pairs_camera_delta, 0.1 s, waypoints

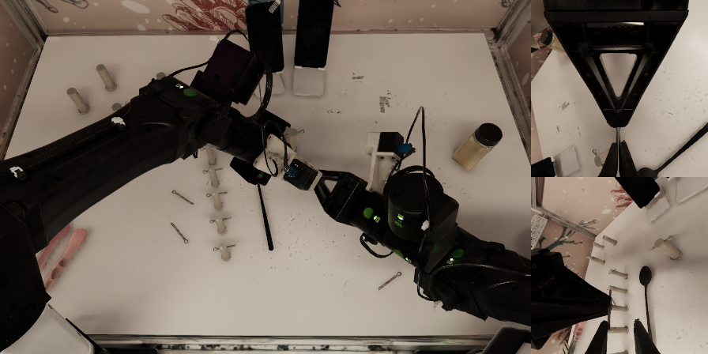R 85 2 608, -63 -47 62, 59 22 78, 25. L 47 -21 614, 70 30 65, -50 85 14, 3. Camera 700, -1 -44 -90

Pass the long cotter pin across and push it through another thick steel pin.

R: position x=-6 y=-6 z=-7 rotation rx=+1.5 ry=-1.0 rz=+0.8 grip=+1 | L: position x=+2 y=-2 z=-1 rotation rx=+0.1 ry=+0.5 rz=+0.0 grip=-3
